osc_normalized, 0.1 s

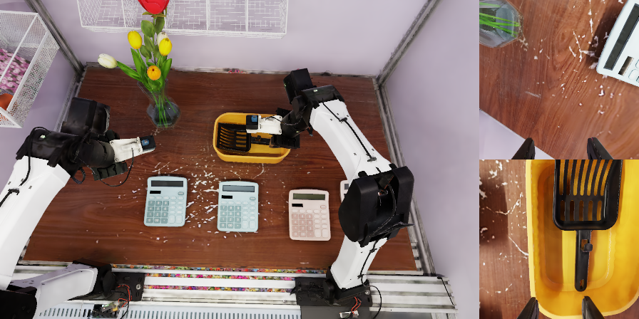R 391 -137 136, 13 34 -93, 99 -2 12, 38. L 293 263 189, 39 0 -92, -88 -30 -37, 45. Camera -19 -35 840, 44 -1 -90, 2 -100 2

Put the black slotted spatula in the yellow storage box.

[0.000, 0.000, 0.000, 0.000, 0.000, 0.000, 0.15, 0.000, 0.000, 0.000, 0.000, 0.000, 0.000, -0.01]
